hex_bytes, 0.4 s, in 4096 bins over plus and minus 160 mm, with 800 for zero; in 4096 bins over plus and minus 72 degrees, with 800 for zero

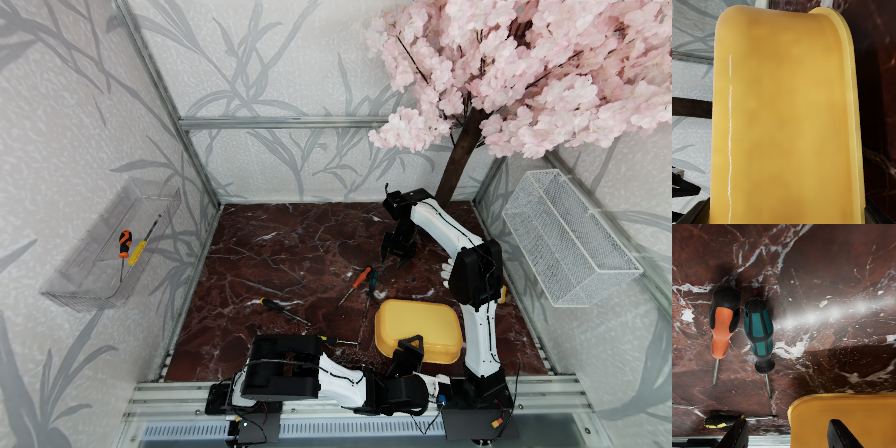R 176 759 474, -18 96 -21, 94 11 -32, 45. L 219 803 220, 61 38 70, -4 89 -45, 76. Camera 886, 0 77 64, 100 0 0

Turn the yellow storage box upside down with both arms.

7BC7DC9CF7C67CF7ED8907988BF8237E27F182351F
